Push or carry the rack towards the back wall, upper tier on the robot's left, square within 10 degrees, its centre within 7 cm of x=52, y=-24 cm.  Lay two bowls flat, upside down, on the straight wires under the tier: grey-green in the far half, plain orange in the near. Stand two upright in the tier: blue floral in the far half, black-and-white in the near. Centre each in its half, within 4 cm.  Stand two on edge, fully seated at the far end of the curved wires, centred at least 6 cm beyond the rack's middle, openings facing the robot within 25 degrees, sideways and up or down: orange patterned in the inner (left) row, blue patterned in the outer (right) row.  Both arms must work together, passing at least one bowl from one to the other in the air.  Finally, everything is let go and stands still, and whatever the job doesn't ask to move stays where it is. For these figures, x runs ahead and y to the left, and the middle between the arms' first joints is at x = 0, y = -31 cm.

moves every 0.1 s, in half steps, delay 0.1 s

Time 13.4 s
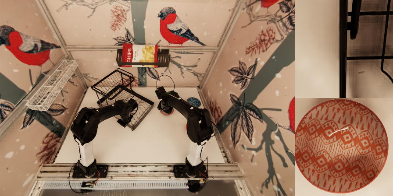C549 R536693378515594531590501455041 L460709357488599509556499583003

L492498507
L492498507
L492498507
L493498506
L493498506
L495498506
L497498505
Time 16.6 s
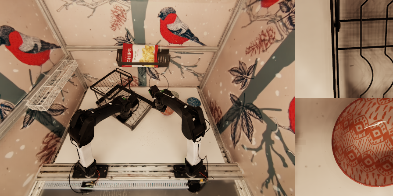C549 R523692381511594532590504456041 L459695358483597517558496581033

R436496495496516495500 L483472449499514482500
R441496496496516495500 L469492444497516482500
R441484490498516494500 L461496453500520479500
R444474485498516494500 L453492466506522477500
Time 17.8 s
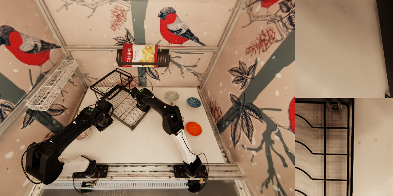C549 R498698383515595528584503446041 L433687343497595530572481567033

R514536513502504493500 L508500493505518482500
R513534509502504493500 L511498495505514482500
R517532508502504493500 L516498497503512482500
R521532507500504492500 L518500499503512482500
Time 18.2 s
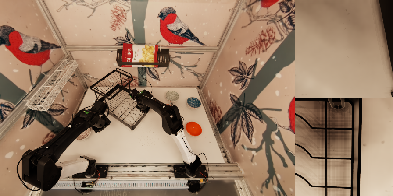C549 R497703384514595529584504446041 L430687341499595532575479563033

R521530508500504492500 L516500499503510482500
R521526508500502492500 L516500497503510482500
R520524505500502492500 L518498499503508482500
R519520501500502492500 L521498500503508482500
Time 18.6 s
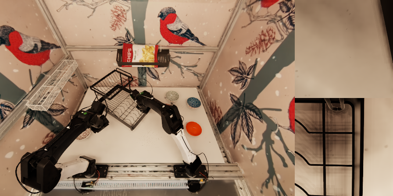C549 R498705385514595529583504445041 L429687341501595532576479562033

R519516501500502492500 L523500502503508482500
R516514499500500492500 L523500502503506482500
R518512499500500492500 L524500504504506484500
R518512499500500492500 L524498504504506484500
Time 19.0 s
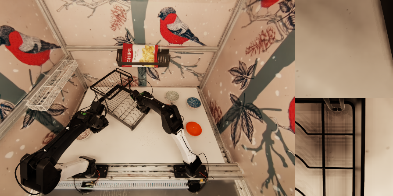C549 R498706385514595529583504445041 L429687341502595532576478561033

R516508499500500492500 L522498504502506485500
R511500501 L518498503501504489500
R506498500 L511500501500502492500
L506500500
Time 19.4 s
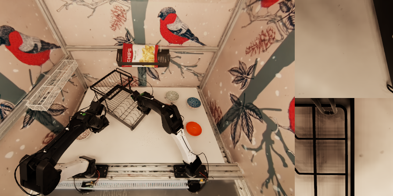C549 R500708386517594529583502445041 L431687341508594533576472559033

hold
hold
hold
hold
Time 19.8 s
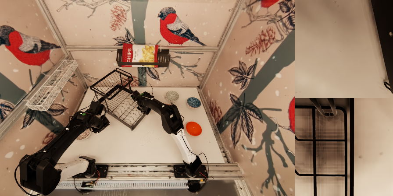C549 R500708386518594529584501445041 L432687341510594533576472559033

R499500498498500501460 L498500499501500502506
R499500498498500501460 L498500499501500502506
R499500498498500501484
R492500502
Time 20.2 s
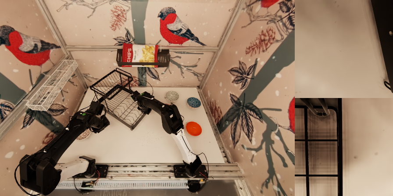C549 R501708385519594528583500445003 L432687341510594533576472559039

R492498502
R492498502
R492488502498500501498
R490478503498500499498
R492474502497500497498
R499470496
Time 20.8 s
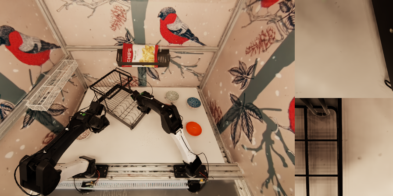C549 R500708386519594528583499445003 L432687341509594533576472559039

R505472494 L495502504501506504500
R507474494 L488504508502512506500
R517476508499492496498 L477506513505522511500
R527476521499484496498 L468508520508530514500
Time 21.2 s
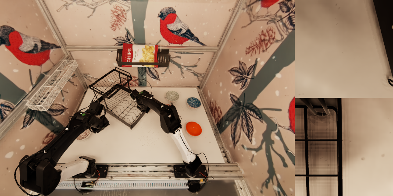C549 R500707387520594528583499445003 L430687341508594534579473555039

R532476532499472496498 L465508523509538518500
R541476540499466496498 L465506525512542519500
R543476540499464496498 L467506528512544519500
R542474536500464494498 L468506528512546519500
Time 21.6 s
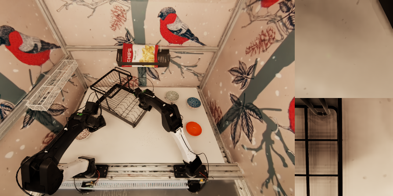C549 R504708394516594530588500452003 L423689344504593536589480541039

R540470532500462492498 L469506530511548518500
R542470530499460490498 L472506531511548518500
R542470531499456490498 L472508531511548518500
R542470531499454490498 L473510531511548518500
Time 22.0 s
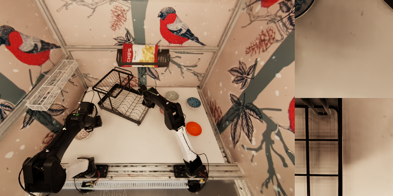C549 R509708401512594532592502462003 L416690347502592540597488522039

R540470530499450488498 L472510533511548518500
R537470529499448488498 L472508533511550518500
R532468526501450487498 L473506535511550518500
R528470523501452489498 L475506534513550517500
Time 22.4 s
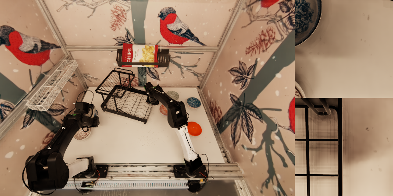C549 R516708406508594533596501472003 L410691349501591542600497504039

R520470519501454489498 L475506536514550519500
R516470518501454489498 L475508536514550519500
R514470519503454489498 L476508540513548517500
R511468518503454489498 L479508542513548517500
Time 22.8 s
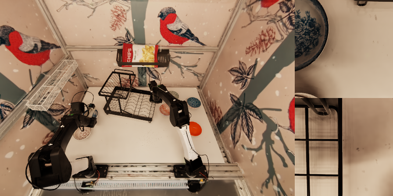C549 R521708410505594533598501482003 L405693352501589545598507483039

R507476510504460491498 L486510546513546515500
R500480506504464493498 L492508546514542513500
R494484502505470494498 L498508542513536511500
R491484498503472495498 L500502535512526507500
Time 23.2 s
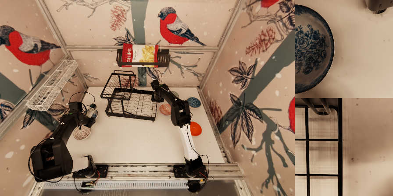C549 R523708412502594533599501489003 L401695357503588547591517463039

R493488498503474495498 L505502532509520504500
R493490498503474495498 L506506529508516500500
R493492498503474495498 L508510529506514498500
R493494498503474497498 L510510528506514498500
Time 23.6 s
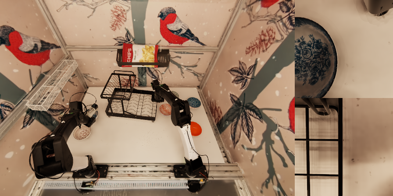C549 R523708412502594533599502490003 L401697359503587549587521456039

R493498498503474497498 L510510528506514498500
R493498498503474497498 L512504526508512498500
R491498498501474496498 L510500522507508496500
R491498498501476496498 L511498518507506494500
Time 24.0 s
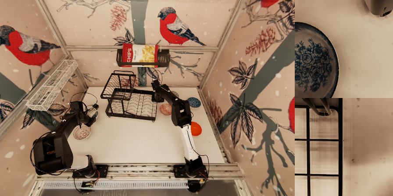C549 R523708413501594534600502490003 L400698361503587549586523454039

R491498498501476496498 L511500516505506494500
R491498498501476496498 L512500513504504493500
R491496498501476496498 L512500513504504493500
R493498496501476496498 L510500512505504494500
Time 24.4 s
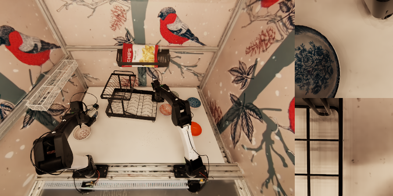C549 R524708413501594535600502491003 L401698362504587550585523453039

R493498496501478496498 L507498510
R493498496501480496498 L504498507
R491496496499482496498
R493498496499484496498
